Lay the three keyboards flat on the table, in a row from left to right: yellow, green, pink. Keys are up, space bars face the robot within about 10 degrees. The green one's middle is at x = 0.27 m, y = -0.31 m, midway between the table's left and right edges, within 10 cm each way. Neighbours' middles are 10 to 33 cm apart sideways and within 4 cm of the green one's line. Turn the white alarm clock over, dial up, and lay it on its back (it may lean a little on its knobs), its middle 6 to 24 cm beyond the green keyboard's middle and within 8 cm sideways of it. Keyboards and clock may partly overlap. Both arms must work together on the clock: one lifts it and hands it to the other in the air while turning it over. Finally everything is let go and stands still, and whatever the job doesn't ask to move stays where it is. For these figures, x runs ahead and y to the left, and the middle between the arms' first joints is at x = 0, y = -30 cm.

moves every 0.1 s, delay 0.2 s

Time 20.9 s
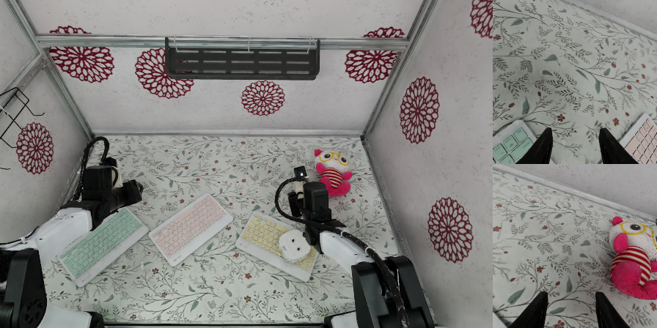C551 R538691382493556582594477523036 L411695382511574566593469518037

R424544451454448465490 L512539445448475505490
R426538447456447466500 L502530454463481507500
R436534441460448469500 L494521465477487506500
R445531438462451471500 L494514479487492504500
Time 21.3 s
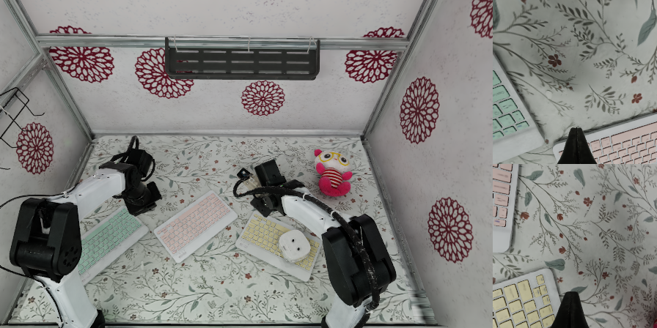C551 R508701378484587546560472575000 L422709372506599515584487552000

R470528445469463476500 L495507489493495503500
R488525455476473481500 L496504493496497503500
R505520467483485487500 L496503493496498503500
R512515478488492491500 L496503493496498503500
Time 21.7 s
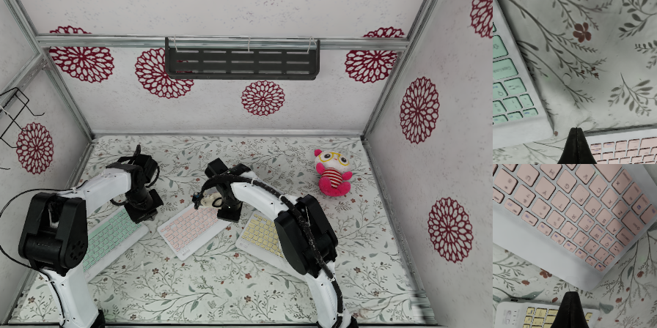C551 R485708369491598517517485597000 L422713367503600504581495559000

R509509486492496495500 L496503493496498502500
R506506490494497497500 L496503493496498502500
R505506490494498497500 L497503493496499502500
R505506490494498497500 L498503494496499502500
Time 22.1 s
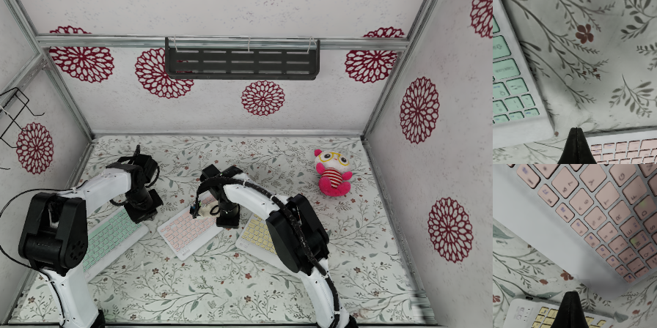C551 R485713363499600506505494600000 L421713367502600504580496560000

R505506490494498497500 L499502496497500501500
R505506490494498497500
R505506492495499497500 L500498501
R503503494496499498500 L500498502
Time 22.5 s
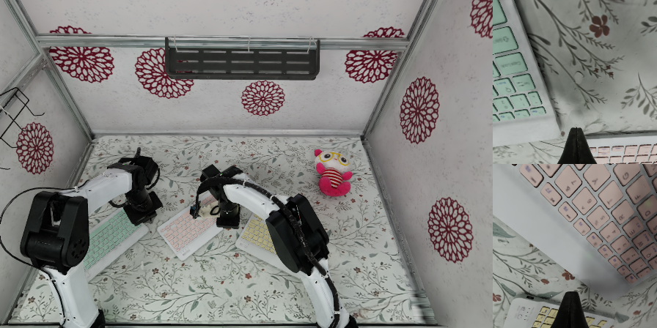C551 R486713362499600506504494600000 L420714365500600500579500561000

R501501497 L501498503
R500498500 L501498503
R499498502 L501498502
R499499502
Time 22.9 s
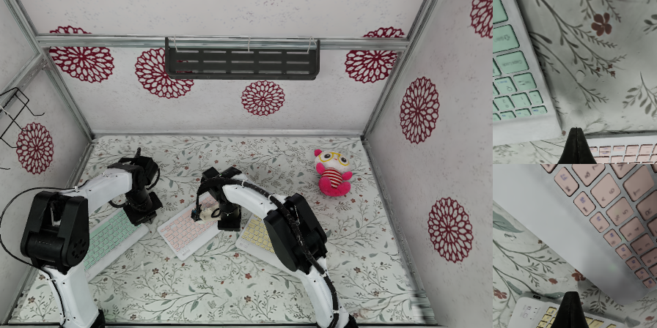C551 R487715360502600500503500600000 L420714365500600499579500561000

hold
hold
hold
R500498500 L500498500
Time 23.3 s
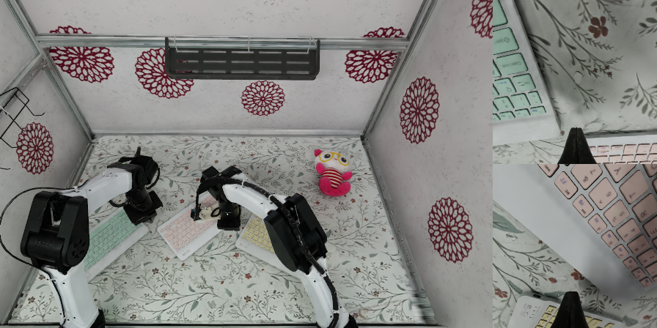C551 R487714360501600501503499600000 L420714365500600500579500561000

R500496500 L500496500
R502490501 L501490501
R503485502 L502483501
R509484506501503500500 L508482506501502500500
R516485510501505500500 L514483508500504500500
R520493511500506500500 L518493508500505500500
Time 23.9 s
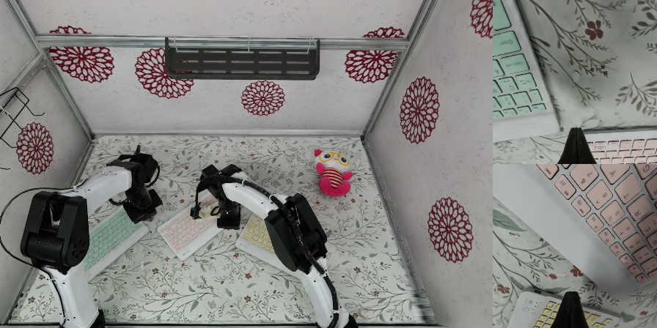C551 R487712361501600501503499600000 L421712366500600500579500561000

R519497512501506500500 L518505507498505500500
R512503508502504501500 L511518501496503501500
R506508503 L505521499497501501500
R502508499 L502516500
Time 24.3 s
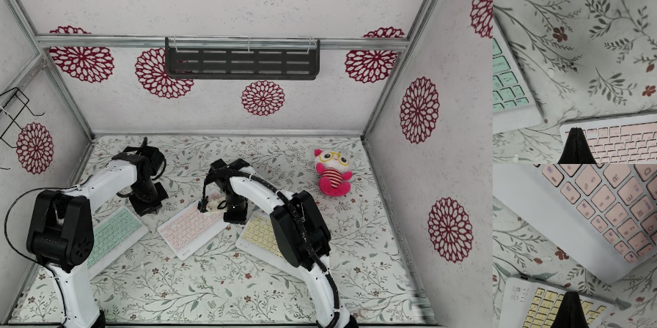C551 R492712364502600500509500600000 L426709370501600502582498557000

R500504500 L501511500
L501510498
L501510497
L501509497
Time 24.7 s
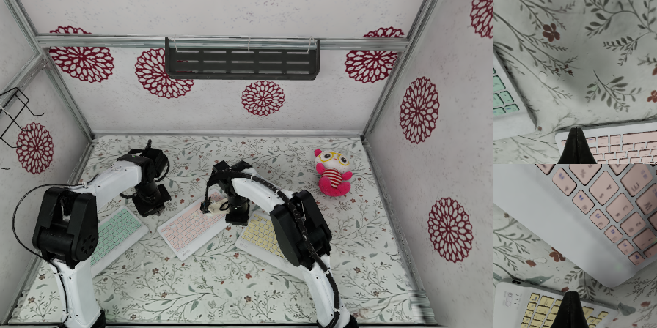C551 R493714365502600500510500600000 L427712371500600501583499556000

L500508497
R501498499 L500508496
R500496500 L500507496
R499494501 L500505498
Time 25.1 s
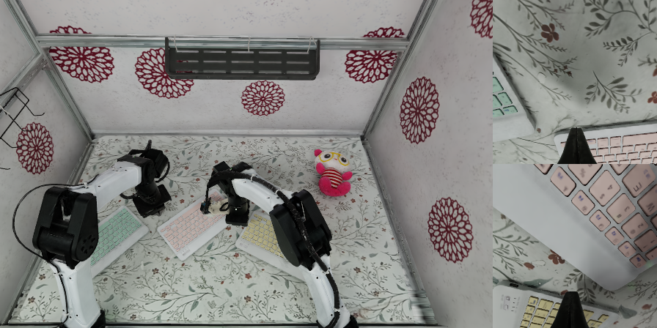C551 R493715364502600500510500600000 L427712371501600501583499556000

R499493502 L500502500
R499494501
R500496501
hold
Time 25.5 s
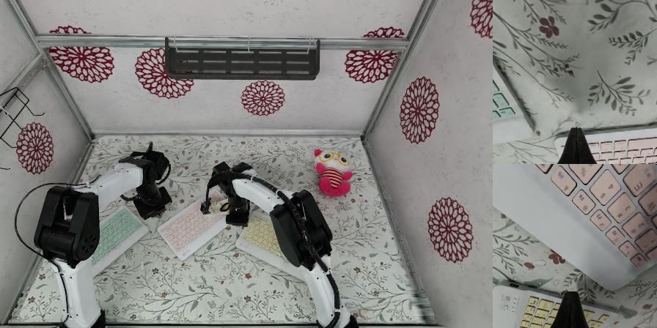C551 R493715364501600500510500600000 L427714370500600500583500556000

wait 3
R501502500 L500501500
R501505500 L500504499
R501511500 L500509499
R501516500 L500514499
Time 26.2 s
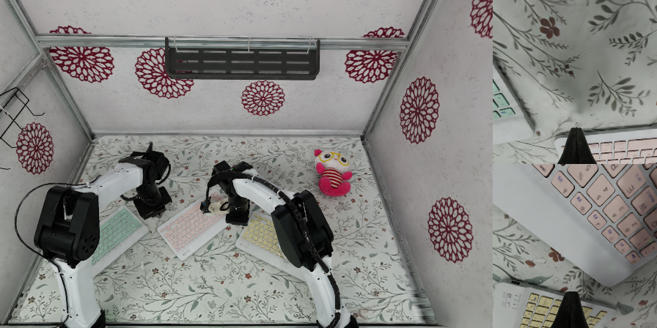C551 R493714365500600501510499600000 L427714370500600500583500556000

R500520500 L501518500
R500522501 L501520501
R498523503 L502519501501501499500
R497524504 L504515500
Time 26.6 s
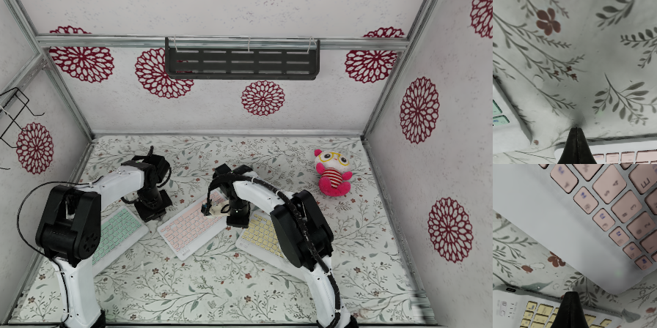C551 R493717364501600501510498600000 L427718369500600499582501557000

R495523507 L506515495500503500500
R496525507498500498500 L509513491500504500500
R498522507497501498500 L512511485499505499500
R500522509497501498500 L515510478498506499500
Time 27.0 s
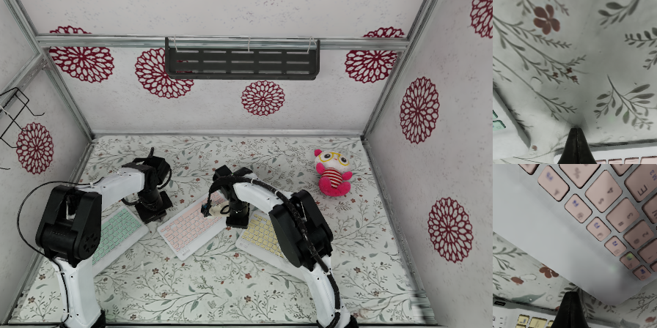C551 R493719366499600504510496599000 L426719369499600501583500556000

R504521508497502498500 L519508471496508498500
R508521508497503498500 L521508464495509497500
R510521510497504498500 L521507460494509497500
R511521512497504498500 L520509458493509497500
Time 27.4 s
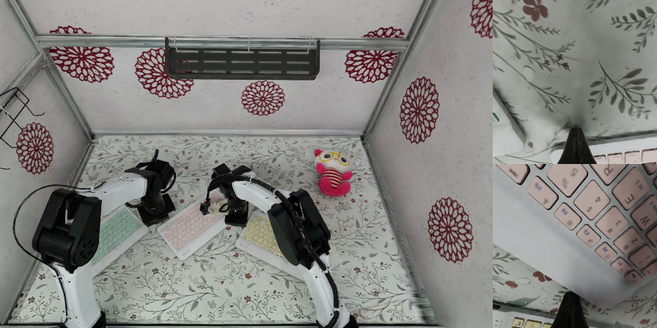C551 R492719367499600504510496599000 L429719367497600506586500552000

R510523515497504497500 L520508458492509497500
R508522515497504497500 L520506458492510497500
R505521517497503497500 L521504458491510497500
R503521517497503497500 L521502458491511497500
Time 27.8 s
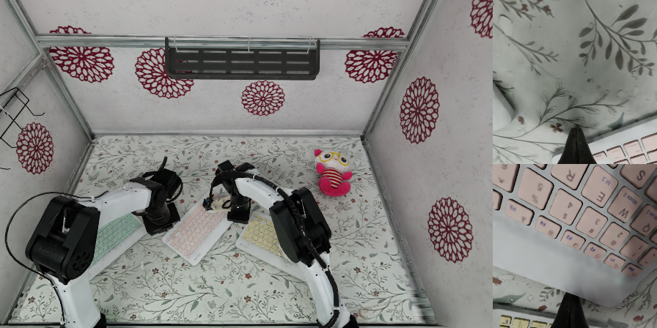C551 R493719370498600504513497599000 L433719360497600508589499545000

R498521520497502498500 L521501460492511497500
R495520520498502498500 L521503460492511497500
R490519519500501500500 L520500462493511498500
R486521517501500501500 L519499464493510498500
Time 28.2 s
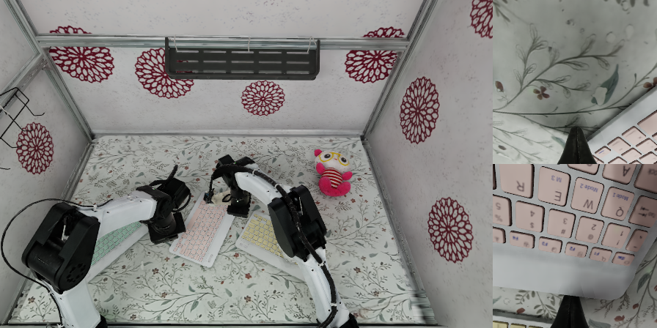C551 R493719376499600504516496599000 L440719351497600506594500535000

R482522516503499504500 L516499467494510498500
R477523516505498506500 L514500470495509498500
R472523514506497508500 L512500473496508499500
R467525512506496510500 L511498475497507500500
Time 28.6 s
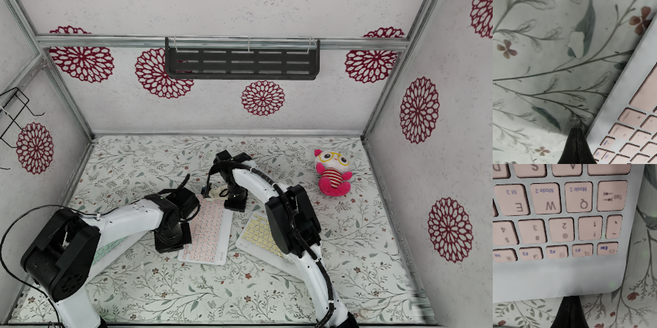C551 R491719381498600507516493598000 L445719344497600505597502526000

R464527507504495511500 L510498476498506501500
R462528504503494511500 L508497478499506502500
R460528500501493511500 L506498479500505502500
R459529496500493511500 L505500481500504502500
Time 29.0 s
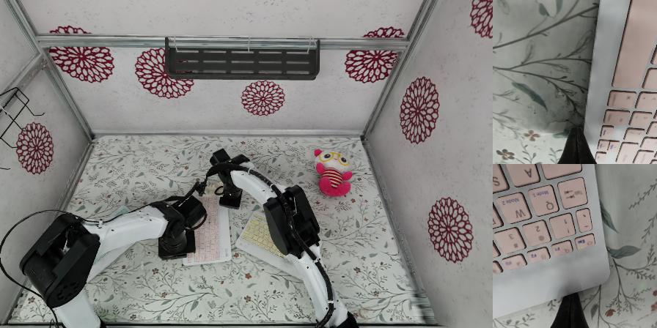C551 R485719386491598517515485598000 L448719339496600505598503518000

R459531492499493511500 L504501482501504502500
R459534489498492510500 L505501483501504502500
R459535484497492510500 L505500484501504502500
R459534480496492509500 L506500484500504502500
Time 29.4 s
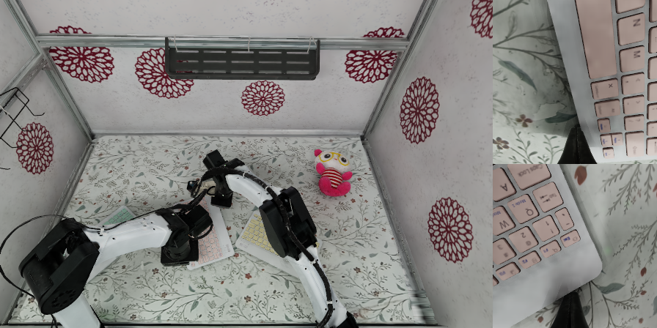C551 R474719389478595524512478597000 L451719334492599508599507512000

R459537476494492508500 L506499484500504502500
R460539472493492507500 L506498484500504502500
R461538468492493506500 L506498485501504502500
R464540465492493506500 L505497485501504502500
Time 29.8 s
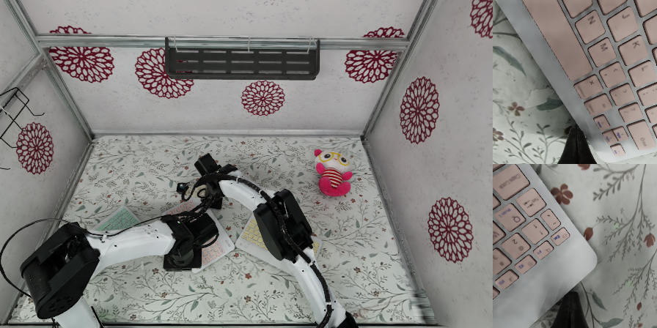C551 R463718388468591527508474596000 L453719330489599511599510507000

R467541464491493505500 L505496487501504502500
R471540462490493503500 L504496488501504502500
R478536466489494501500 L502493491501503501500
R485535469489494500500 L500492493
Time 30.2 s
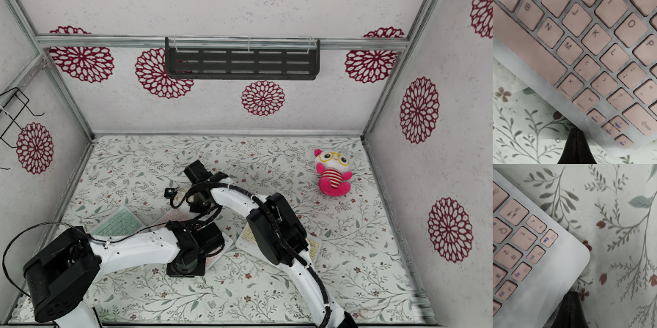C551 R452718383459587528505472596000 L456719326488598513599512502000

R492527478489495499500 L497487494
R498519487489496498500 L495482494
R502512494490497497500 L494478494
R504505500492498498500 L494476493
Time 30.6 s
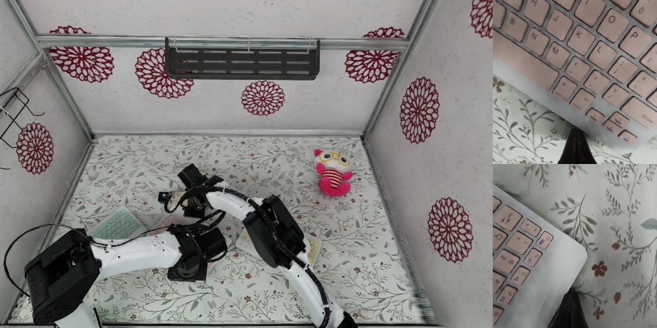C551 R448718380455586524502474597000 L456718324487598513599513499000

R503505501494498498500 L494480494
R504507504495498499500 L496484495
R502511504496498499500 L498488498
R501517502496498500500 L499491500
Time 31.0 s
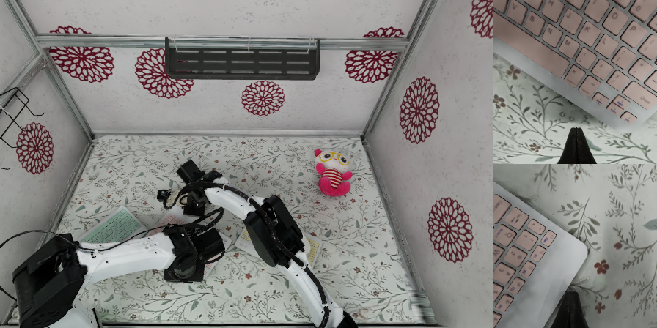C551 R448716379457588520501479598000 L455714322487598513599513500000

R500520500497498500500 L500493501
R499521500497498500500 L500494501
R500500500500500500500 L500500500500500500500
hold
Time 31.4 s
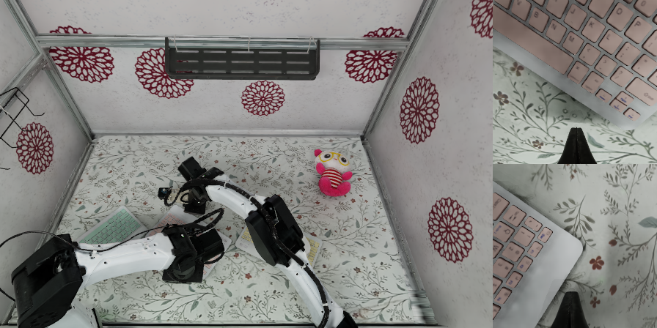C551 R449715380457588519501480598000 L454714321486598513599514500000

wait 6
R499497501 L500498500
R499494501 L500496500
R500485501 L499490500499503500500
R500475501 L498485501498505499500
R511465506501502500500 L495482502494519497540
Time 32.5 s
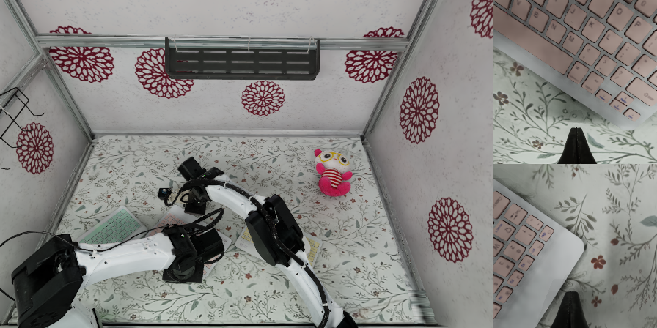C551 R449715379458589518501481598000 L454714321486598513599514500000

R522459511501505499500 L493480504490531494540
R552466517500510496500 L491484506488540492540
R575472523499515494500 L490492504487546491540
R593483521498518491500 L494503500489539492540
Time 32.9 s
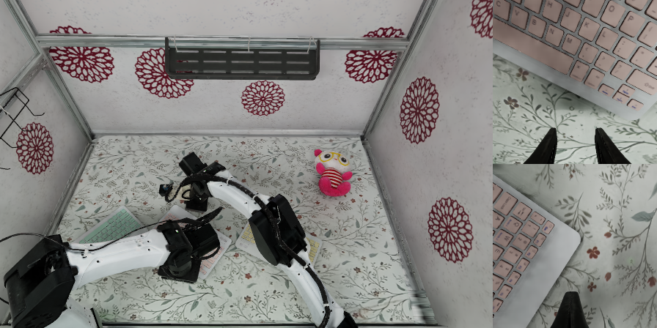C551 R453709380459590518503482598000 L452711322489599509598513484042

R600492516496519490500 L497510497492530493529
R597499507495518489500 L502511497496520494513
R594500500494517489500 L506509499498512494505
R590499493494517490500 L506505502499507495500
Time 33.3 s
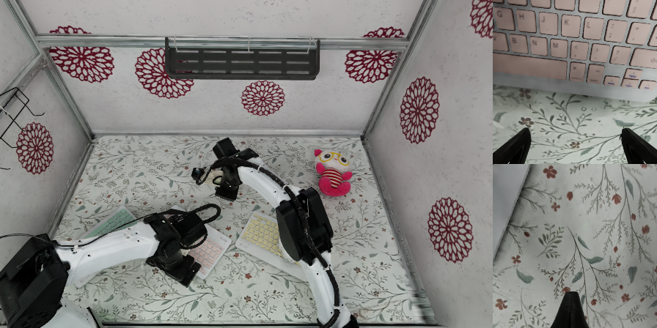C551 R482703387471593523521483596000 L448712323494600502588506452091

R588497488494517490500 L506502502500504495500
R585497481494517491500 L504501502499502496500
R582497477493517491500 L503501501499501497500
R572499474493516492500 L502500501
